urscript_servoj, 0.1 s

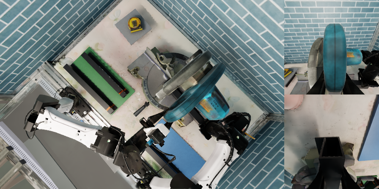R joints 1 123 111 -77 -7 95, 417 -277 119, 0 14 -99, -100 9 1, 30. L joints -67 100 94 0 -63 -5, 311 -70 412, 100 -8 -4, -8 -100 0, 31. Camera 280 24 909, 3 4 -100, 70 -71 0
servoj([0.0104, 2.1429, 1.9333, -1.3452, -0.1296, 1.6665]) # right
rq_move(173) # right
servoj([-1.1749, 1.7489, 1.6457, 0.0082, -1.1080, -0.0849]) # left
rq_move(171) # left

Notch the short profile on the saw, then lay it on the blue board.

servoj([0.0089, 2.1425, 1.9331, -1.3365, -0.1228, 1.6710]) # right
rq_move(255) # right
servoj([-1.1107, 1.8639, 1.9421, -0.2563, -1.0290, -0.1428]) # left
rq_move(214) # left
